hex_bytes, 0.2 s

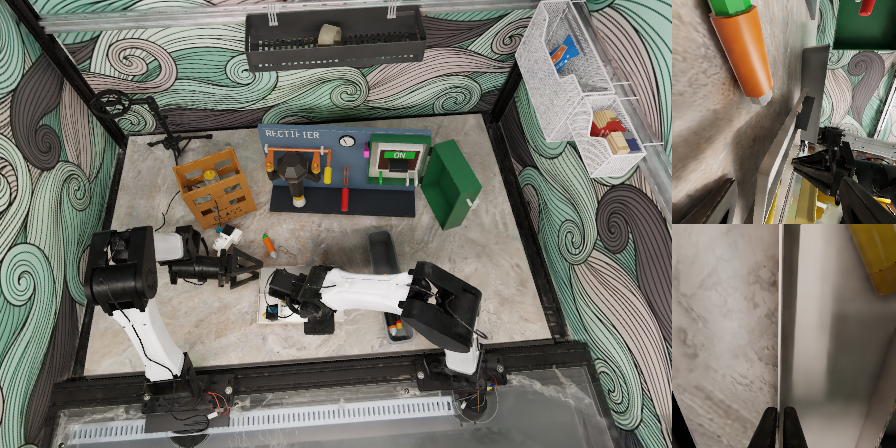R -51 966 241, -5 100 1, -3 -1 100, 4. L -208 950 360, 96 26 4, 26 -96 2, 71. Camera 992, -1 89 46, 100 1 0

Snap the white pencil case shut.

800800800801803809FFF7F98228757F97F880C3EF
